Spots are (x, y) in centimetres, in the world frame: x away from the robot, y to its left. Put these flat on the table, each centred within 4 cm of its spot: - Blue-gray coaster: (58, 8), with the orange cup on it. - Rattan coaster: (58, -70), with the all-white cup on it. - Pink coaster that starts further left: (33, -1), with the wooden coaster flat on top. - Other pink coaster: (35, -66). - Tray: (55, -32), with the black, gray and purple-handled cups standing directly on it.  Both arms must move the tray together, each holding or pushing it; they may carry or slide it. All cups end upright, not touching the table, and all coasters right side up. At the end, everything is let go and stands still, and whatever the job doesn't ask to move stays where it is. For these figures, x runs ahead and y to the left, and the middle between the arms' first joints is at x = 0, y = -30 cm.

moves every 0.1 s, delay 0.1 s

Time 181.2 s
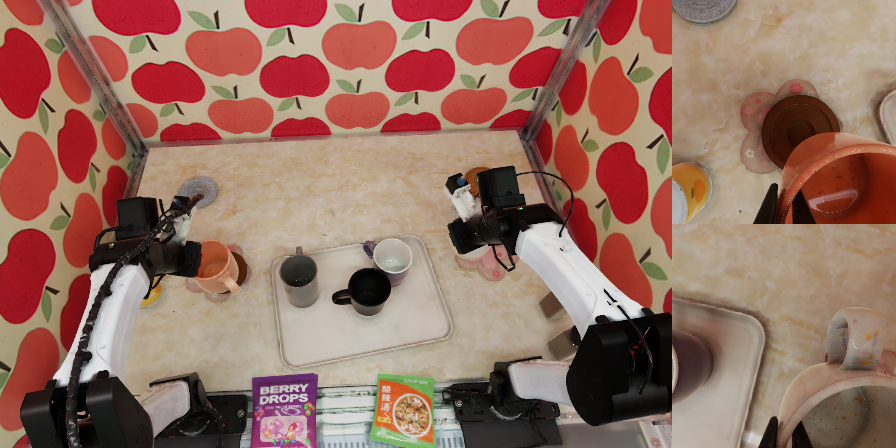C557 R562692370482586548592498539010 L421690358510586551599498484009

R508469553514500501490 L488480547510492498492
R512469560514501501490 L484480555510490498492
R510470551514500500490 L487481545510492498492
R510471550514500500490 L487480545510491498492
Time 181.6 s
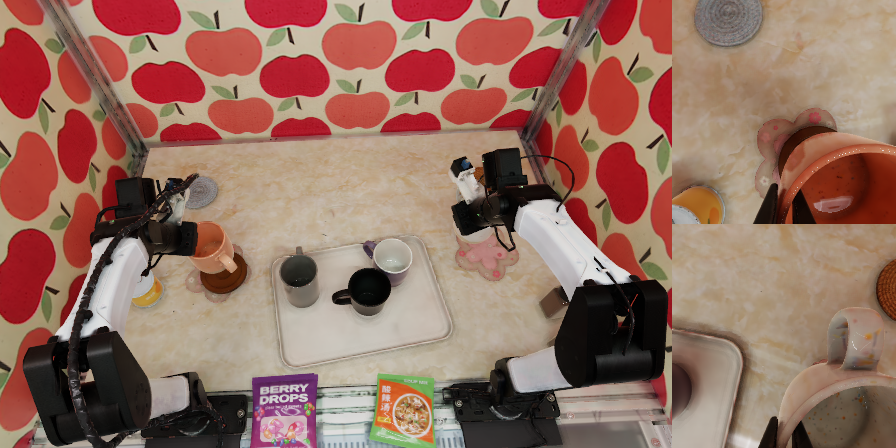C557 R566691380483585549593498536010 L417690369506585552600498491009

R510470551514500500490 L486480547510491498492
R514471558513501500490 L484481554509490498492
R511472548513501500490 L487482544509492498492
R511472548513501500490 L486481543510491498492
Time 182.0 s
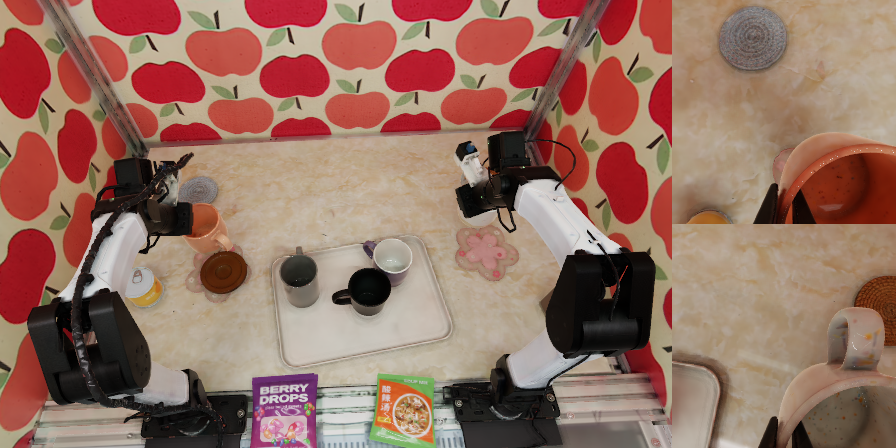C557 R569690390485585550594497533010 L412689380502585553600499499009

R512472549512501500490 L486481545509491498492
R515472557512501500490 L483481553509490498492
R512474546512500499490 L487483543509492498492
R512476543511500499490 L486483540508491498492
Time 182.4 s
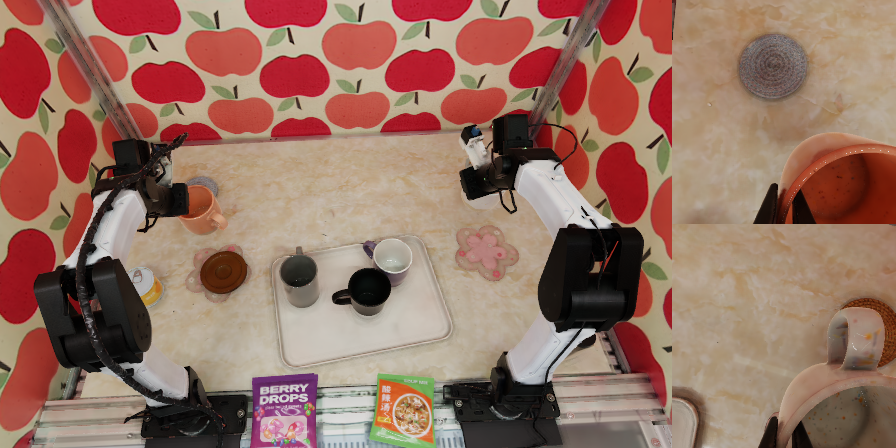C557 R573689401486584552595497531010 L407689391498584554600498506009

R513476544510500499490 L485483542508491498492
R516475554511501499490 L483483551508490498492
R513476545511501499490 L487485540508492499492
R513478541510501499490 L487488537506492498492
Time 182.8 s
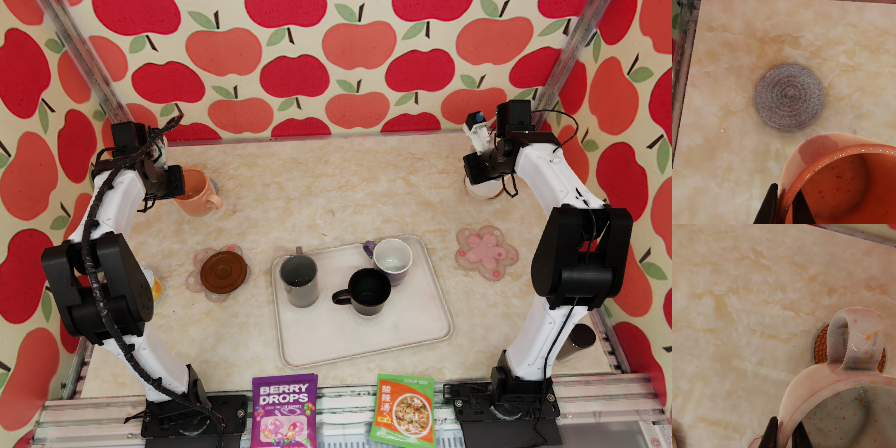C557 R577689411487584553596496528010 L402688403493583555599499514009

R514480542509501499490 L486488539506492498492
R517480551510501499490 L482487549507491498492
R514480542510501499490 L486488538507492499492
R513489536507501499490 L488497532504492498492
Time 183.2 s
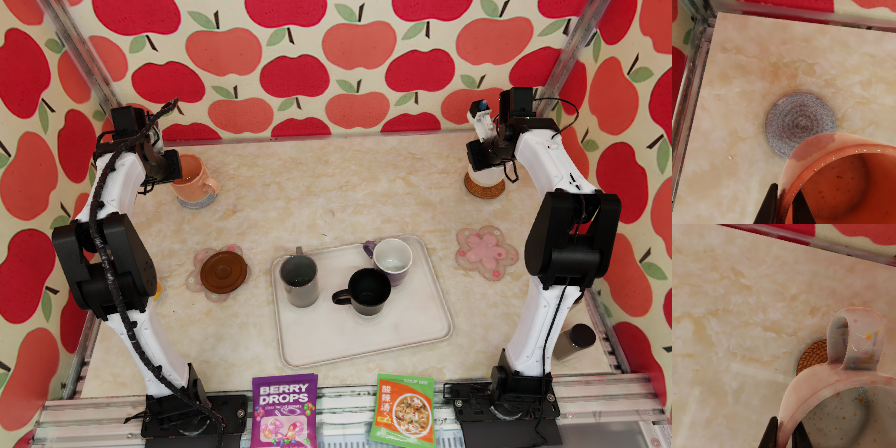C557 R581690421489583554596496526010 L397688413490583555598498520009

R512496533505501499490 L488505531502493498492
R512500536505501499490 L488508535502493497492
R512510529504501499490 L489519528501493497492
R510515521503501499490 L492525518500493497492
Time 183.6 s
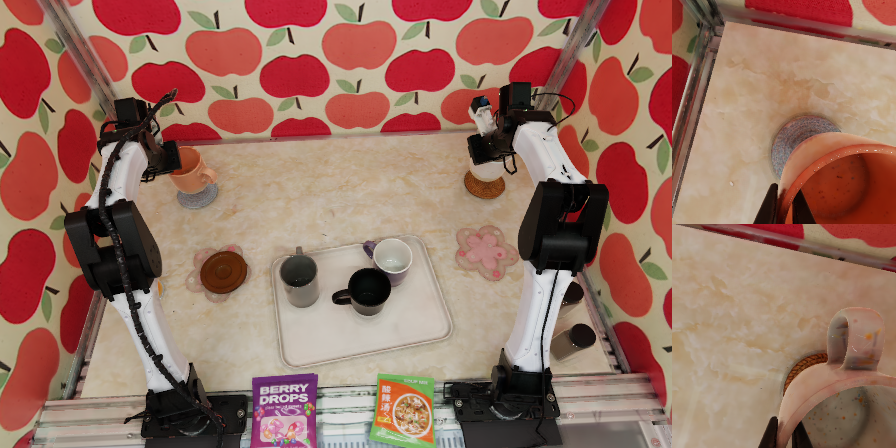C557 R584697427489585551597498525010 L393694421488585552597498525009

R507509517504501499490 L496520512500494498492
R505507516506500499490 L498516510502496498492
R504505515507500499490 L499511510504497499492
R504505515507500498490 L500508509505497499492
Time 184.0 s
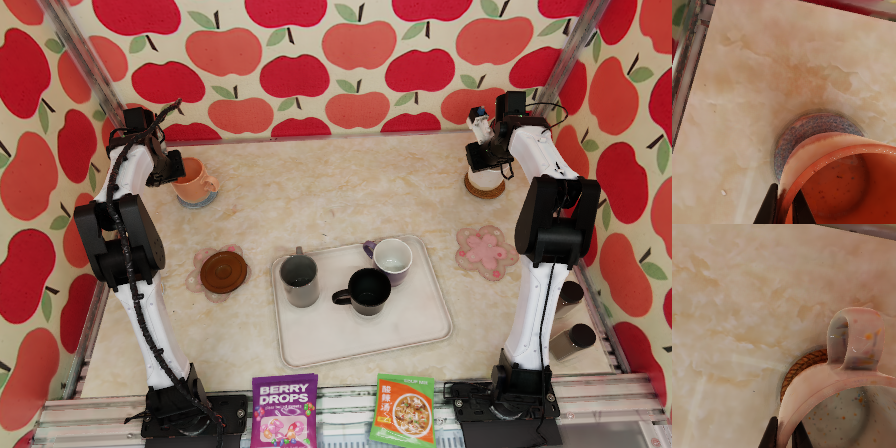C557 R584705426489588546597499524010 L392704421488588546596498528009

R504504515507500498490 L500510509504497499492
R505502517507500498490 L501511508504498499492
R504505515506500498490 L501510509504498499492
R504507513505500499490 L502511508504498498492
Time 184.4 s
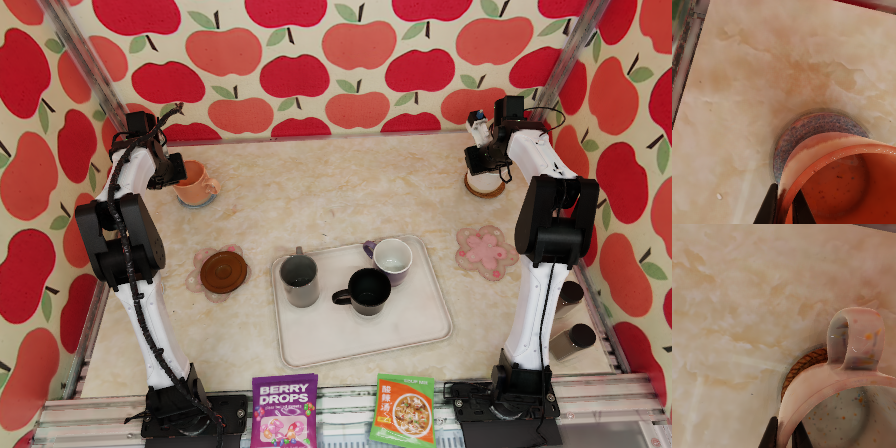C557 R584706426489588547597499524010 L392706421488588547596498528009

R504502512505500499490 L502506506503498498492
R504498511504500499490 L502501505502498498492
R504498510504500499490 L502502504
R504498510504500499490 L502502504
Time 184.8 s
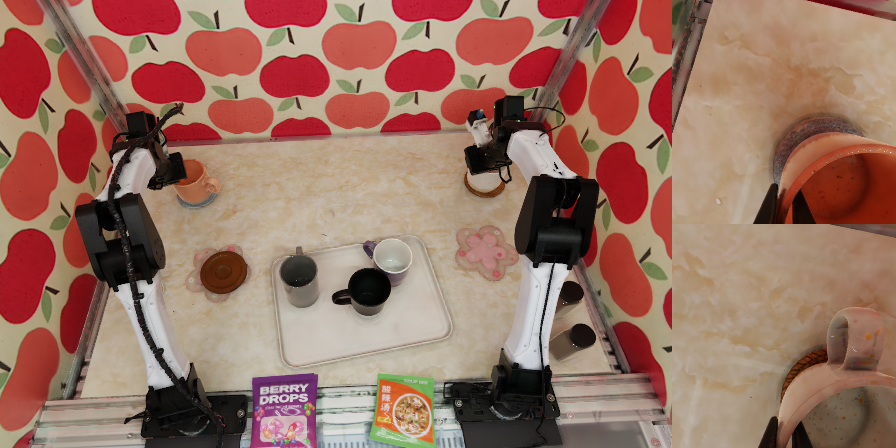C557 R584706427489587548597499524010 L392706421488587547596498529009

R504498510504500499490 L502502504
R504498510504500499490 L502502504
R504498510504500499490 L502502504
R504498510504500499490 L502501504
R503498510504500499490 L502501504
R503498509503500499490 L502501504
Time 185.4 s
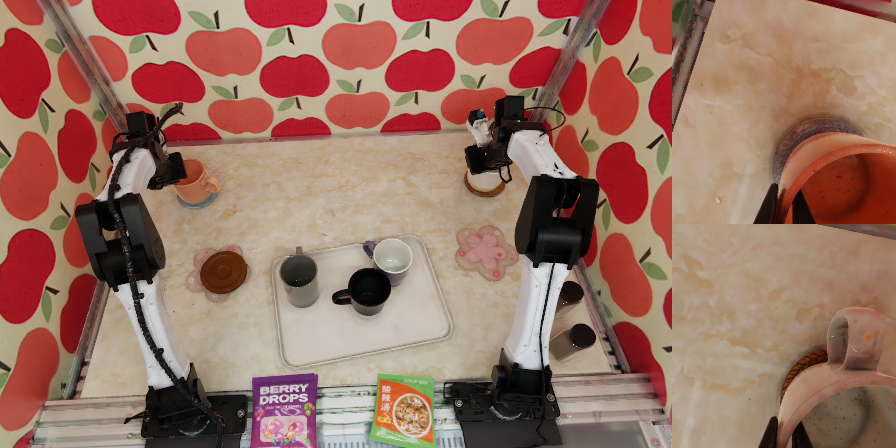C557 R585706428489587549597498524010 L392706421487587547595497531009

R501498507 L502501504
R501499505 L502501504
R500499503 L502501504
R500499503 L501501504
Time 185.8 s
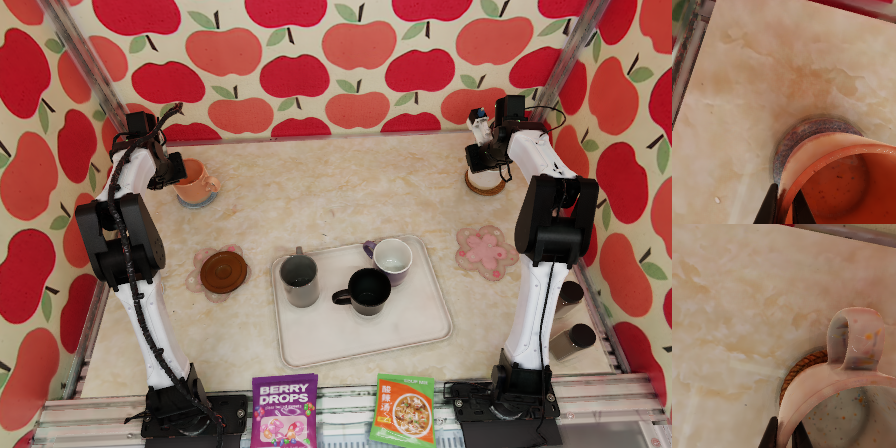C557 R585706428489586550597498524010 L392706422487587548595497531009

R500499503 L501501503
R500499503 L501501503
R500499503 L501501502
R500499503 L501501502
R500498503 L501501502
R500499503 L501501502
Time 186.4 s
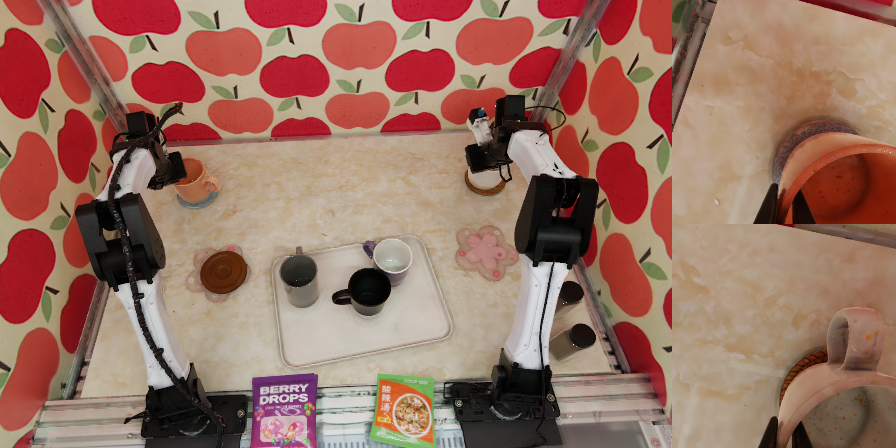C557 R585706429490586550597498524010 L392706422487587548595497531009

R500499502 L501501502
R500499502 L501501502
R500499502 L501501502
R500499501 L501501502
L501501502
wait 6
R499499501500500500520 L501501500500501500522
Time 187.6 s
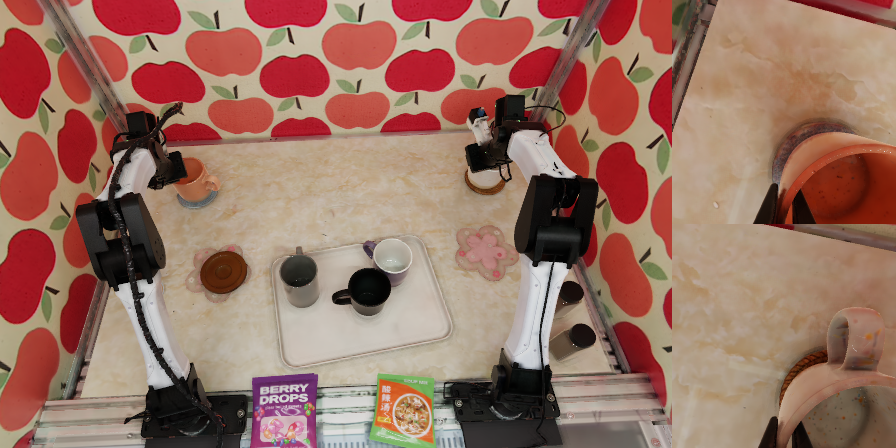C557 R585706429490586550597498524010 L392706422487587548595497531009

R499499501500500500520 L500501499500501500522
R499499500500500500516 L500502498499501500517
R498504495 L500503494
R498507492496501501500 L500504492496500501500
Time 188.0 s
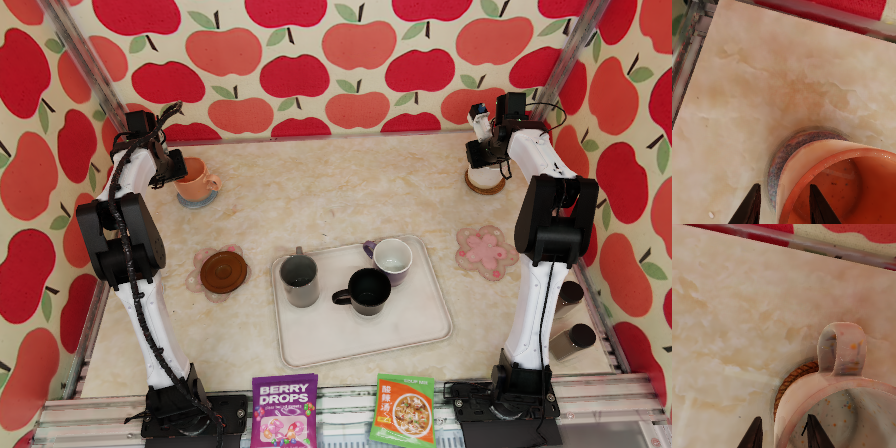C557 R586704432491583554597495524028 L392705424488585552595495530030

R498507491495501501500 L499504492496500501500
R498488493499500501500 L499480493501500502500
R498468496504500501500 L498457495505499503500
R498459488503500501500 L505446480504500502500
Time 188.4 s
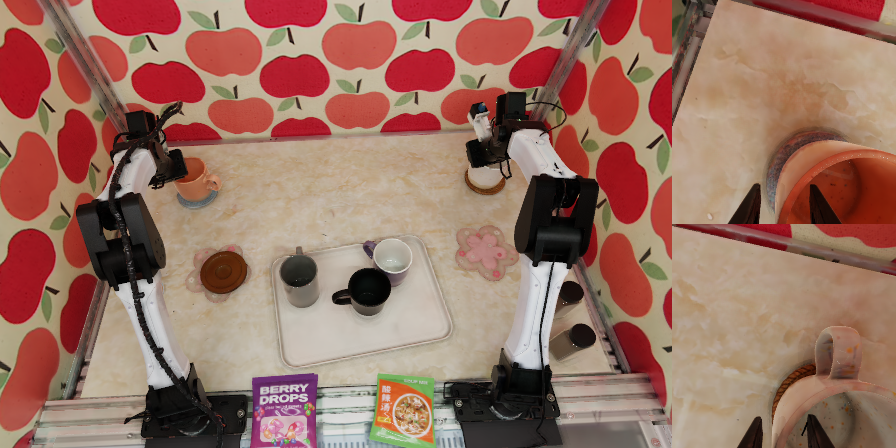C557 R586703432491583555597494524028 L392704425488584553595494530030

R498451480 L511436466503501501500
R495452470500500503500 L518443453501501499500
R492461461497500505500 L524463446497502497500
R489477453494500506500 L528487444493502495500
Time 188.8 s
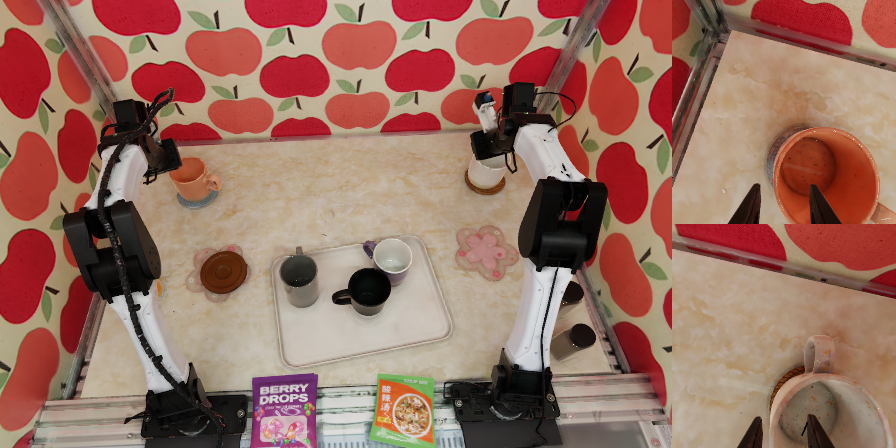C557 R587690430492579561597492524028 L396687418489580559596492528030

R488493457491500507500 L522501454491502496500
R486501456490500508500 L521506453491501495500
R484503455490500509500 L522503452493502495500
R482503448490500509500 L526500446493502495500
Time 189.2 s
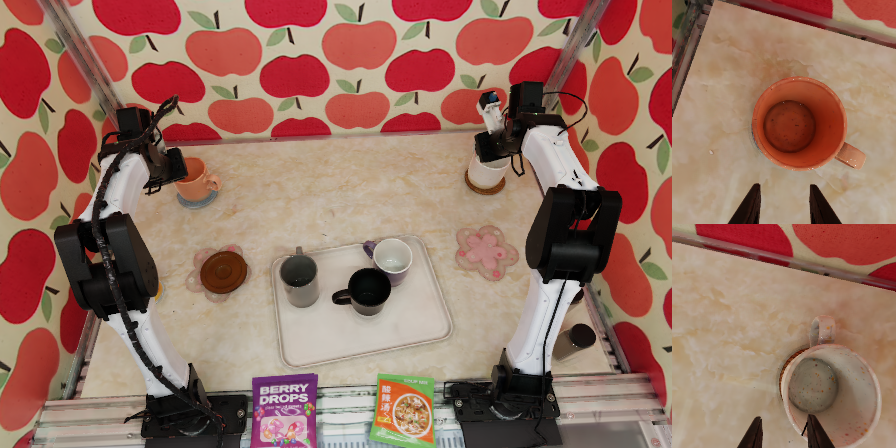C557 R585690421489582557597495525028 L403691407496584554596488527030

R484497457492501509500 L522494457496502496500
R483496458493501509500 L522495459497502496500
R481499457493501510500 L523501455495502495500
R479504451491501510500 L525506449494502495500
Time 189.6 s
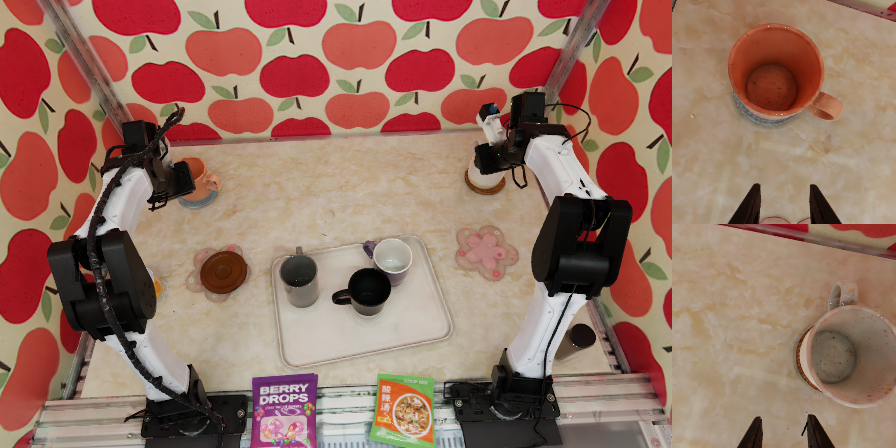C557 R582690412486583553597500525028 L411690397502585552595483525030

R481502459492501509500 L521502457495502496500
R481501461493501510500 L521502458496502495500
R480503458492501510500 L522503456496502495500
R478507452491501511500 L526507449494502494500
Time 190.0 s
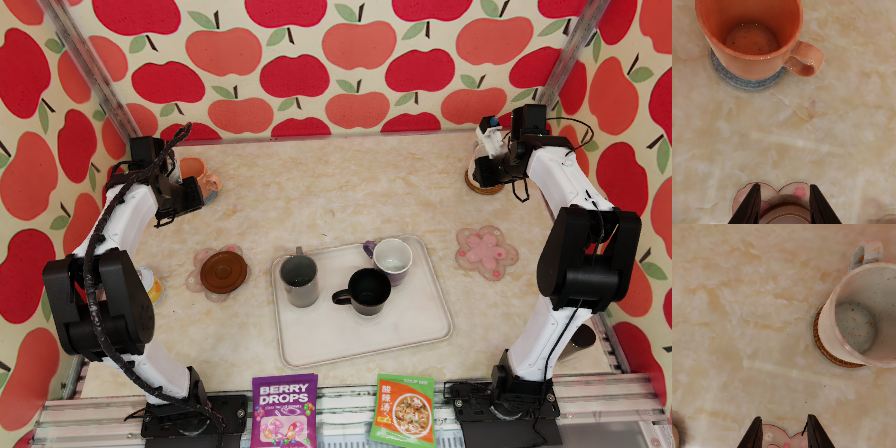C557 R580692403482585550597506524028 L418692388508586550595478522030

R480504460492501510500 L522505457495502495500
R479504460493501510500 L521504458495502495500
R478505459492501511500 L521507455494502495500
R476508453491501511500 L525510449493502494500
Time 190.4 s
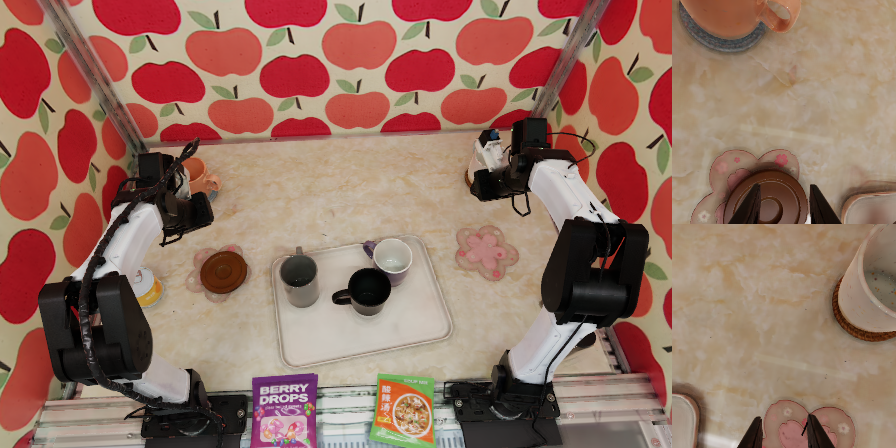C557 R577694394478586547597512523028 L426693378515587548594473520030

R478505460492500510500 L521507456494502495500
R477505459492500510500 L520508455494502495500
R476507458492500510500 L520510453493502495500
R474510452491500511500 L524513447492502494500
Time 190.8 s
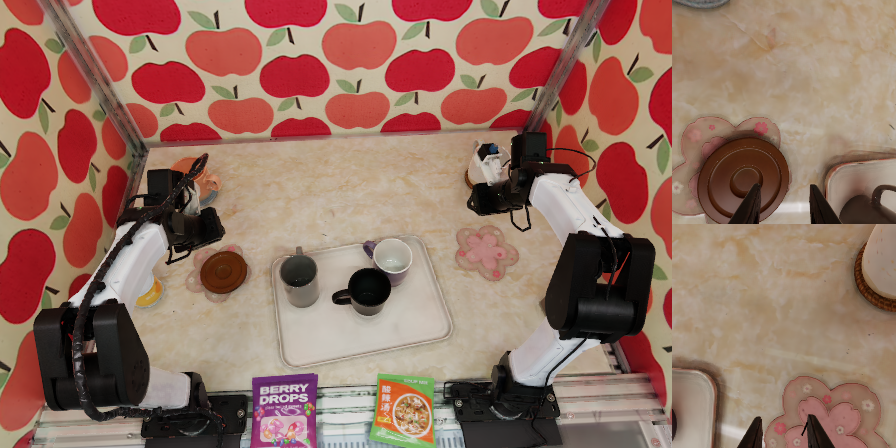C557 R574696386474586543596517522028 L433695369521586546593467518030

R477506459492500510500 L519509455493502495500
R478506461492501510500 L518510454493501495500
R477507460492501510500 L519512452493501495500
R475511453491501511500 L523515446492502495500
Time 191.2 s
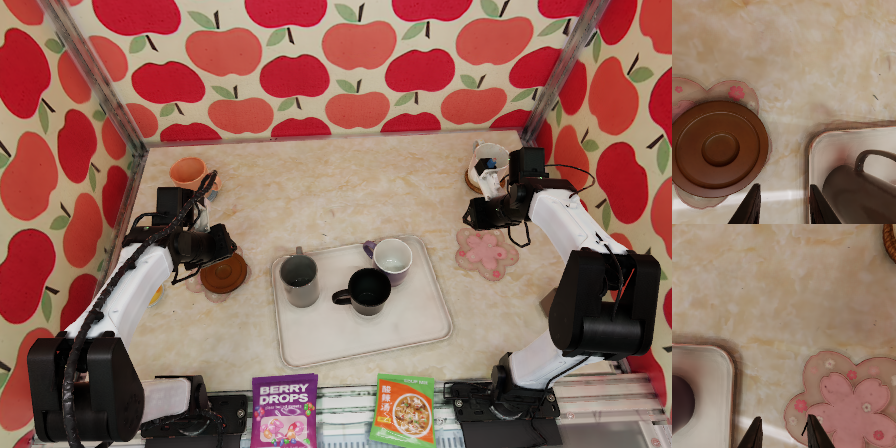C557 R571698377470587540595523521028 L441696359528585544591462516030

R478509459491500510500 L518513455493502496500
R479508462492501509500 L514513458492500497500
R479510463492501509500 L513516457492500497500
R478513457491501509500 L515519453491500498500
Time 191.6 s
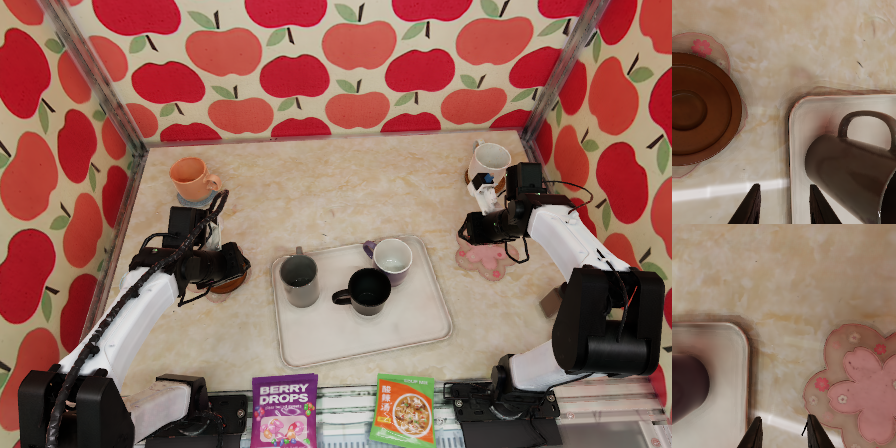C557 R567702368466586537594528520028 L450698348535584541589456513030

R478513457491501509500 L516519452492500498500
R479514460491501508500 L516521454492499498500
R479516463491500508500 L512524457492498499500
R481516466491501508500 L509523463493497500500
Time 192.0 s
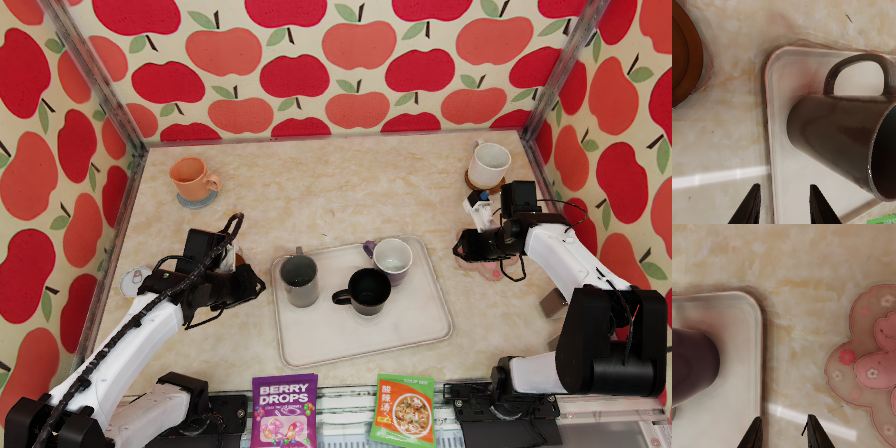C557 R564705361463587534593532519028 L458702338542584535587452511030

R483514469492501507500 L505521470494497501500
R485509474493501506500 L499517478496496502500
R487508479494501506500 L496518485497496503500
R488510482494501505500 L493520489497496504500
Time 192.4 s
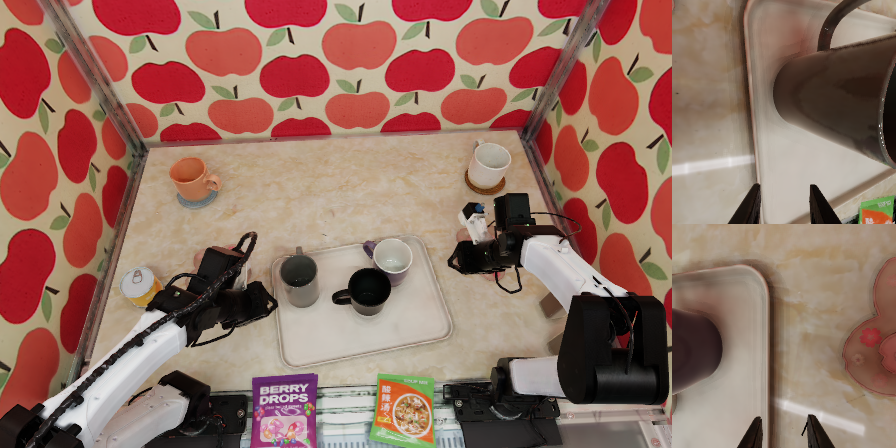C557 R561709358462586533592534518028 L463705332544583533585449513030

R489512482494501505500 L493521490497497504500
R489512482493500505500 L492521490497497504500
R490512482493500505500 L493521490498498505500
R490513482492500505500 L493520491498498505500
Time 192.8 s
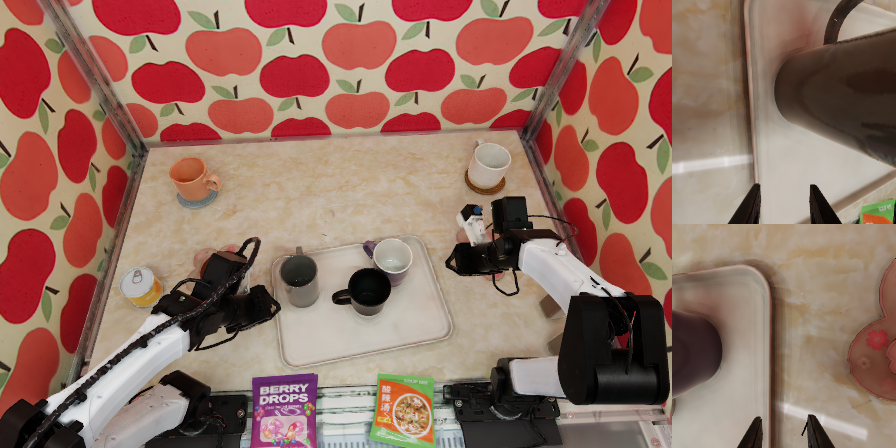C557 R561710358461586534592534518028 L464708331545583533585449514030

R489515480491500505500 L492520491498498505500
R489514480491500505500 L491519492498498505500
R490512480491500504500 L490516491498498505500
R491510480491501504500 L489513491498499505500
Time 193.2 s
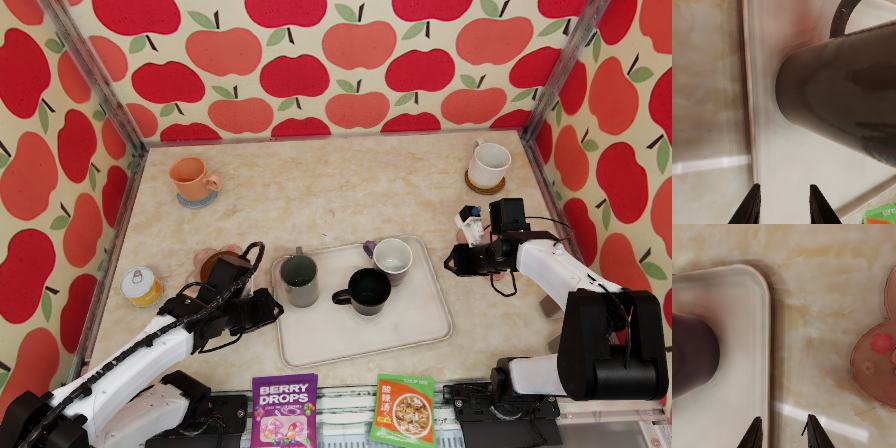C557 R560712358461586534592535518028 L465710331545583532585449515030

R491509480491501504500 L489512491498499505500
R492509479491501504500 L488512491498499505500
R492509479491500504500 L488513490497499506500
R493509479491500504500 L488513490497499506500
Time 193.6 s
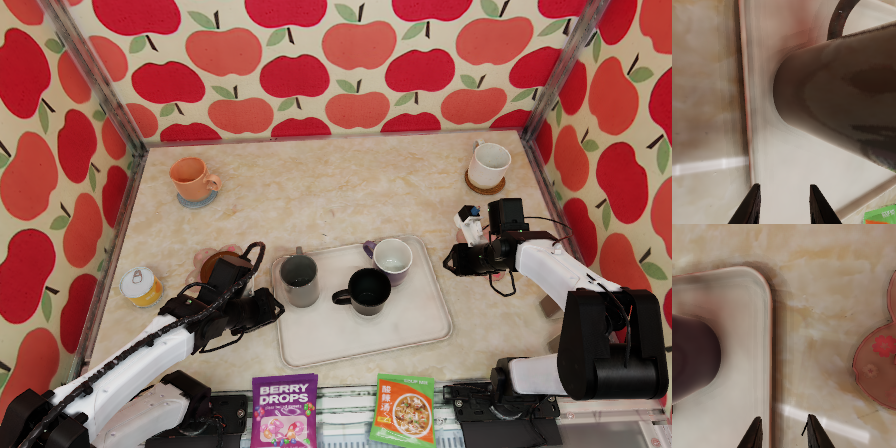C557 R560712358461586534592535518028 L465710332545583533584448514030

R493509479491500504500 L488513489497499506500
R493509479491500504500 L488512490497499505500
R492509479491500504500 L488512490497499505500
R492509478491500504500 L488512490497499505500
R493509478491500504500 L488512489497499505500
R493509478491500504500 L488512489497499506500
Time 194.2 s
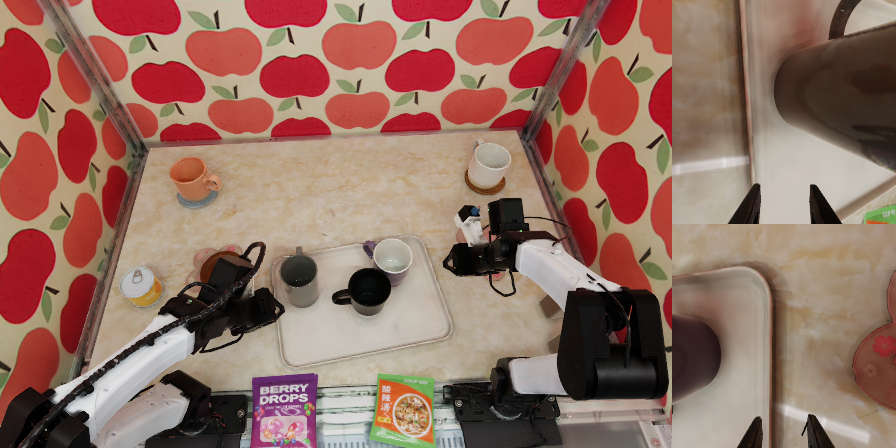C557 R560712358461586534592535518028 L465711331545583532585449515030

R492509479491500504500 L489510491498499505500
R493509479491500504500 L490508492498499505500
R493509479491500504500 L490508492498499504500
R492509479491500504500 L490508492498499504500
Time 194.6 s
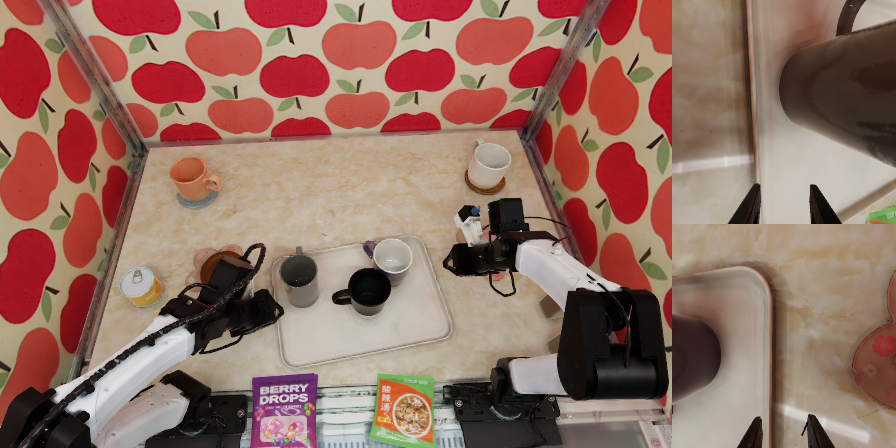C557 R560712358461586534592535518028 L465711331544584532585449515030

R493509478491500504500 L490508491498499504500
R493509479491500504500 L491508491498500504500
R492509479491500504500 L491508491498499504500
R493509479491500504500 L491508491498499504500
R493509479491500504500 L491508491498499504500
R493509479491500504500 L490508492498499504500
R493509479491500504500 L490508492498499504500
R492509479491500504500 L490508492498499504500
R493508480492501503500 L491508491498500504500
R495505485494500503500 L491508491498500504500
R496502488495500502500 L491508491498500504500
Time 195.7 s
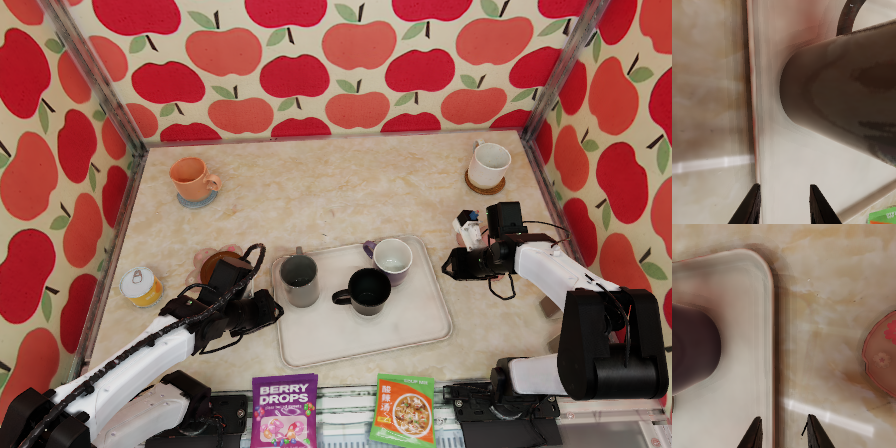C557 R559714355460586530591537517028 L465711331544584532585449515030

R497501490496500502500 L491508491498500504500
R497501490496501502500 L491508492498499504500
R497501491496501502500 L492507493498500504500
R497501491496501501500 L494505495499500504500
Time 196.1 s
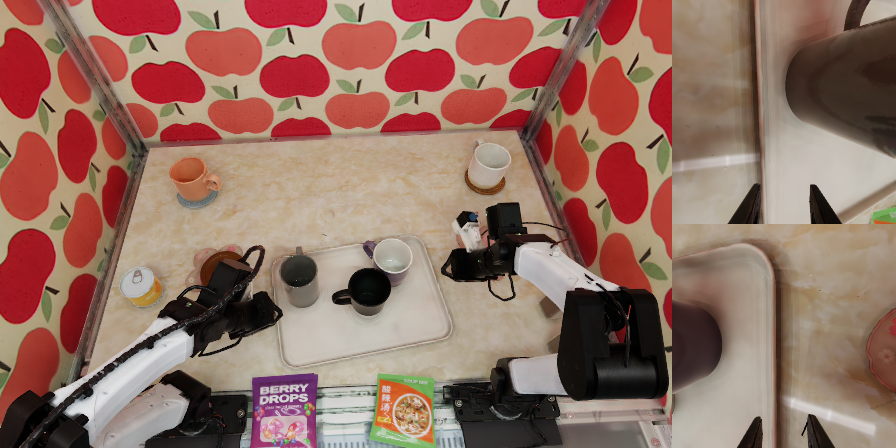C557 R559714355459586530591538516028 L464713330543585532586451516030

R498501491496500501500 L495504496
R498501491497500501500 L496503497
R498501491497500501500 L496503497
R498501492497500501500 L496503497
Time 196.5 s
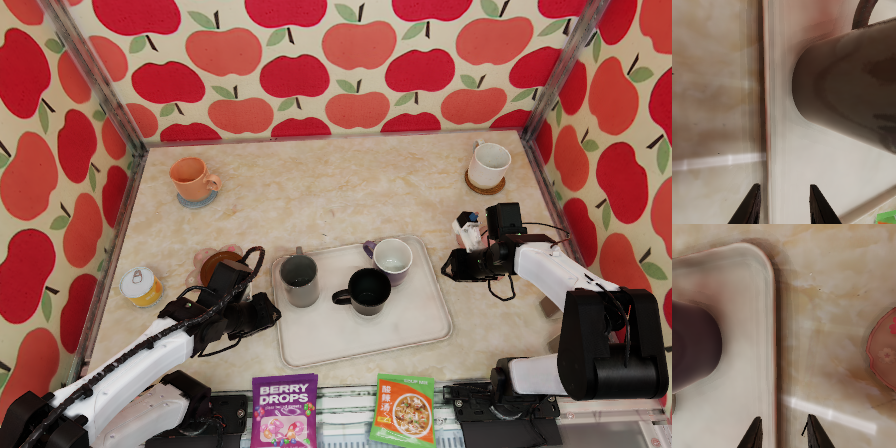C557 R559714355459586530591538516028 L463713330542585532586452516030

R498501492497500501500 L497503497
R494505493497500501500 L497503497
R491510494497500501500 L497503497
R488514495497500501500 L497509499
R488516497497501501500 L498516501
R489515500 L499521503
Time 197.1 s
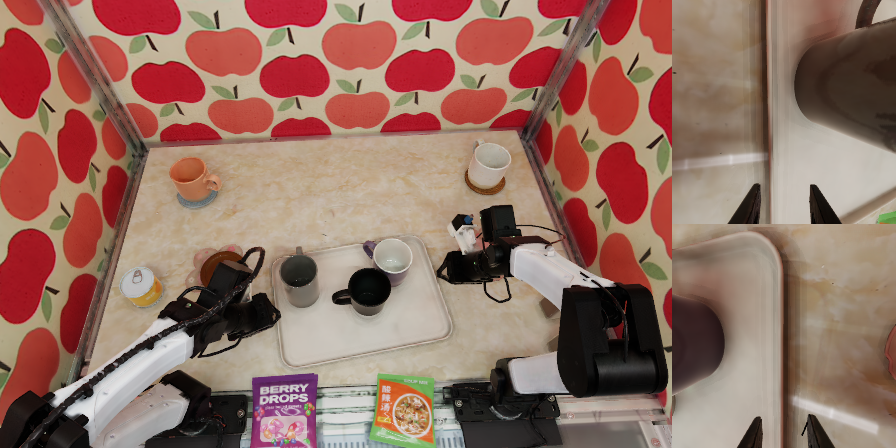C557 R555717354458586527591539517028 L463715329541586531586453517030

R490513502 L501519506
R494510501 L502511508
R497510501 L504507510504501499500
R499511501 L505506509504500499500
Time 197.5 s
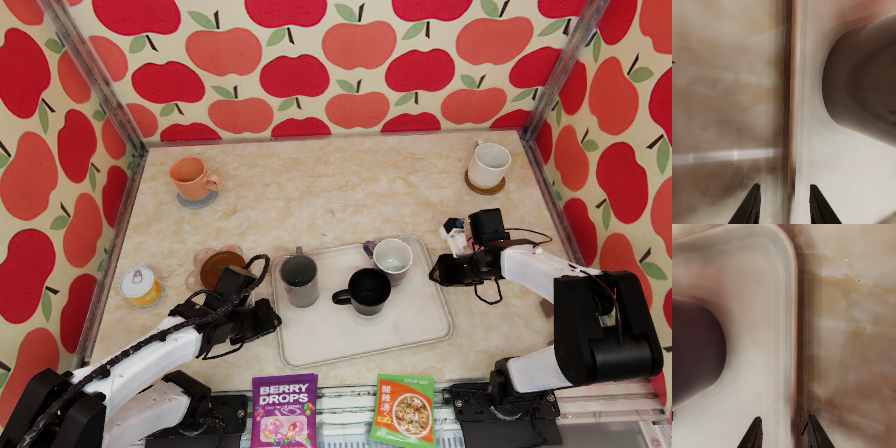C557 R552720355457586528590540516028 L463720329540587529587454518030

R499510500 L503505507
R499510498 L503506506
R499509499 L503506506
R500510498 L503507505
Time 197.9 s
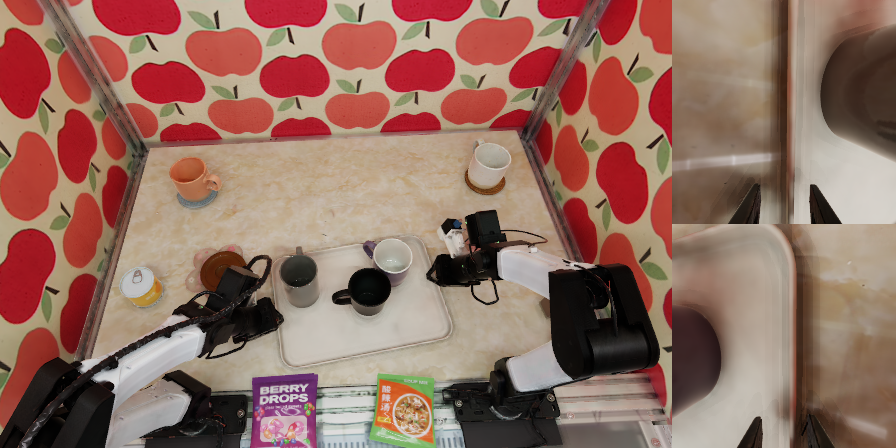C557 R551722356457586528590540516028 L464722332541586532586452516030

R501508498 L501507501
R501507496 L498508498
R502505494497501498500 L496506496497500502500
R502503493497501498500 L496503495497500502500
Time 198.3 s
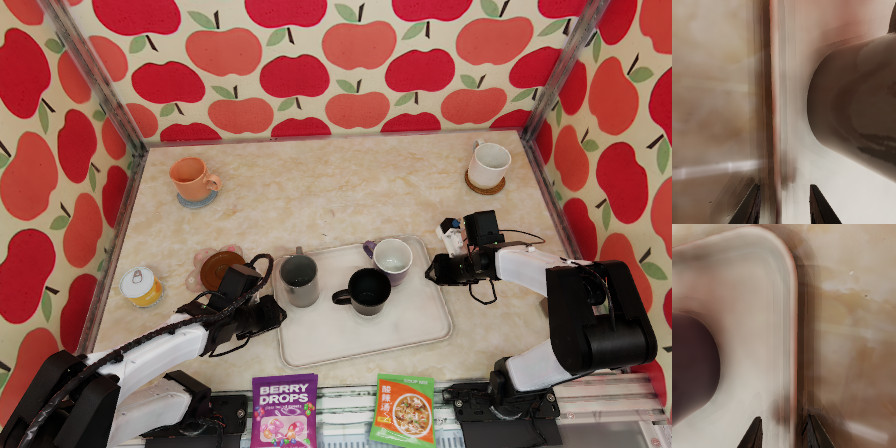C557 R551722357456585529590540517028 L465722333542584533586451515030

R502503493497501498500 L496503495497500502500
R502503493497501498500 L497504495497500502500
R502503493497501498500 L496504495497500502500
R502503493497501498500 L497504495497500502500
R502503493497501498500 L496504495497500502500
R502503493497501498500 L497504495497500502500
R502503493497501498500 L496504495497500502500
R502503493497501499500 L497504495497500502500
R502503493497501499500 L496504495497500502500
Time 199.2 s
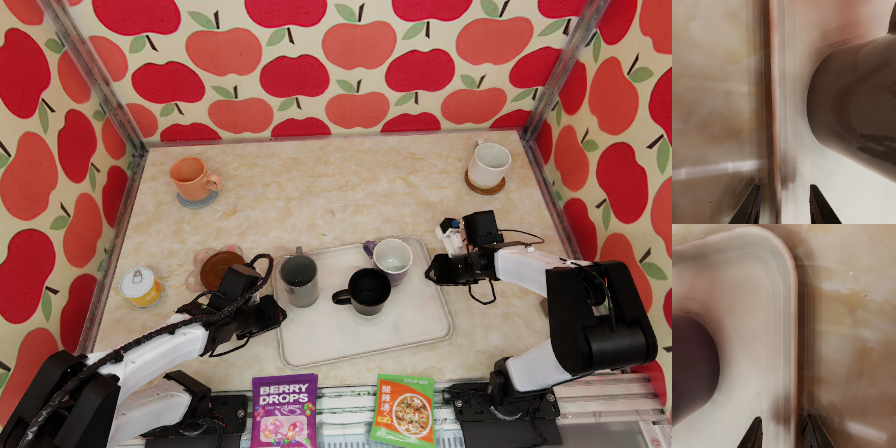C557 R551722357458586529591539516028 L465722333542584533586451515030

R502503494497500499500 L497504494497500502500
R502503494 L496504495497500502500
R501503494 L497504495497500502500
R501503494 L496504495497500502500
R501503494 L497504495497500502500
R501503494 L496504495497500502500
R501503494 L496504495497500502500
R501502494 L496504495497500502500
R501502495 L497504495497500502500
R501502495 L497504495497500502500
R501502496 L497504495497500502500
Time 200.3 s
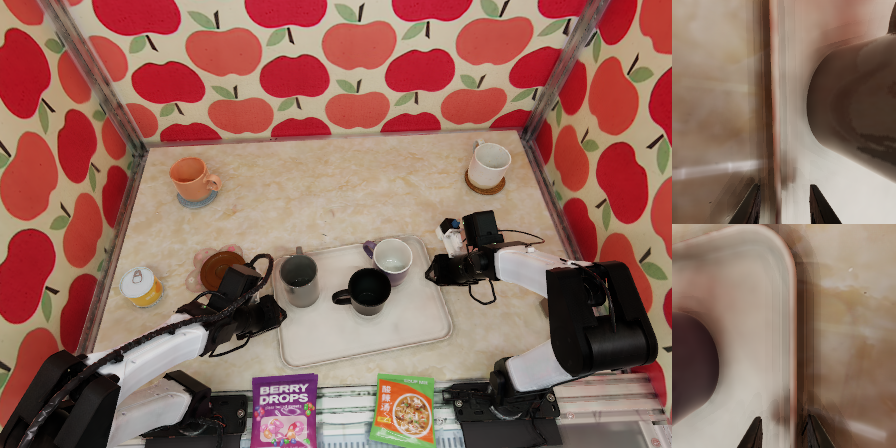C557 R551722356458586529591539516028 L465722333542584533586451515030

R501502496 L496504495497500502500
R501502496 L496503495497500502500
R501502496 L497504495497500502500
R501502496 L497503495497500502500
R501502496 L497504495497500502500
R501502497 L497503495497500502500
R501502497 L497503495497500502500
R501502497 L496504495497500502500
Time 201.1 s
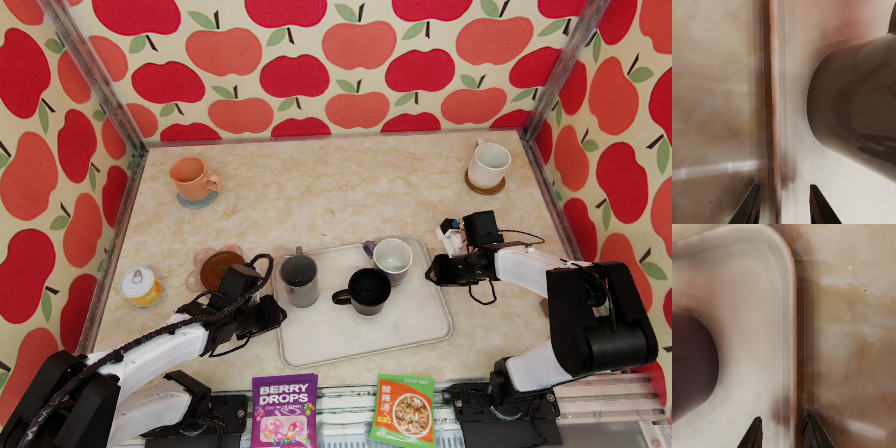C557 R551722356458586529591539516028 L465722333542584533586451515030

R501502497499500500471 L496504495497500502470
R501502497499500500471 L497503495497500502470
R499500502501500501489 L498502497498500501489
R497498503 L500500499
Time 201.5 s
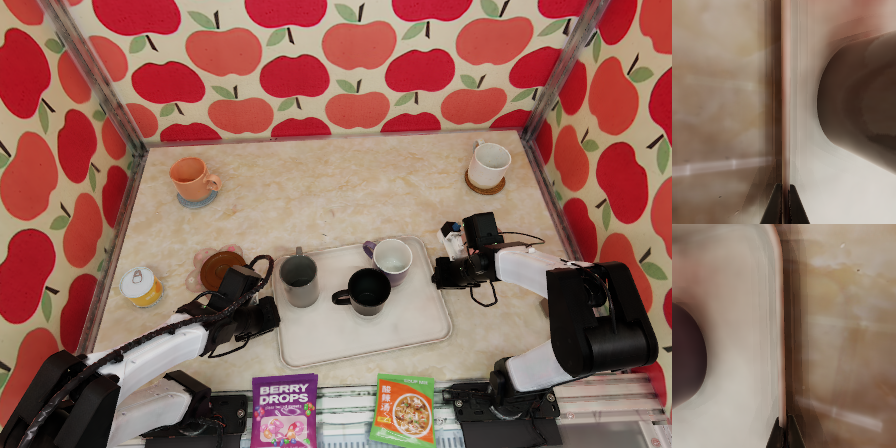C557 R552723354460588526592538514003 L464723332540586532587453516004

R497498504
R497498504
R497498504
R497498504
R494488514506500504497 L506488509503500497497
R491478523510499505497 L512476518508500494497
R490474531512499506497 L513472528510501493497
R489470540513499506497 L515467538512501492497
R489470552514500506497 L513467552513501492497
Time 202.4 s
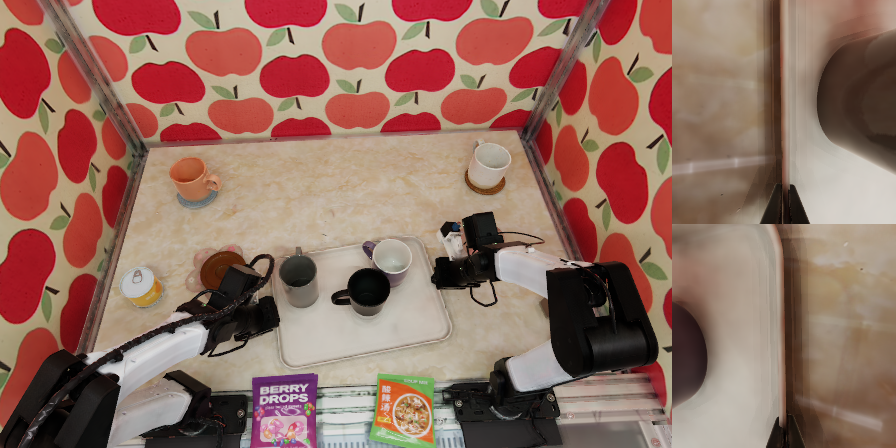C557 R552723355460588525591538514003 L463722333540587530588455516004

R488470562514501506497 L512469563514501492497
R488470569515501506497 L510470571514502492497
R488470572515502506497 L509471574514502492497
R489470568515502506497 L509472569514502491497
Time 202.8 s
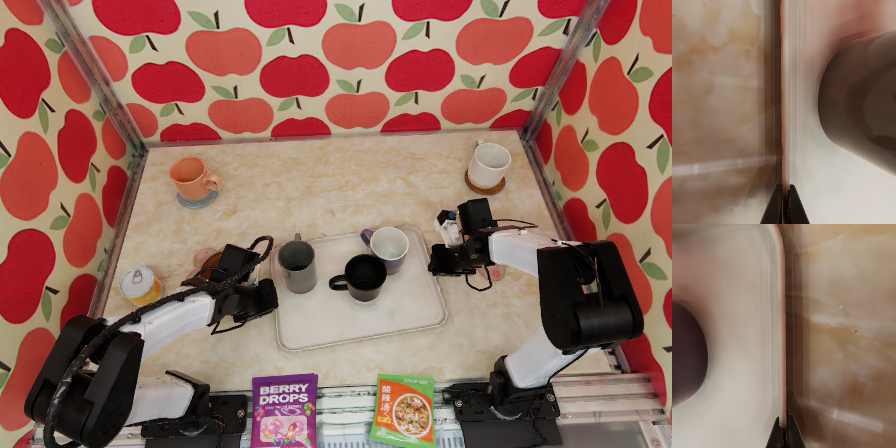C557 R551723365460588525592538513004 L462722344539588528589456515004

R489469568515502506497 L509471569514502491497
R489469568515502505497 L509471569514503491497
R489468570515502505497 L508471573514503492497
R490469559515502505497 L509471559514502492497
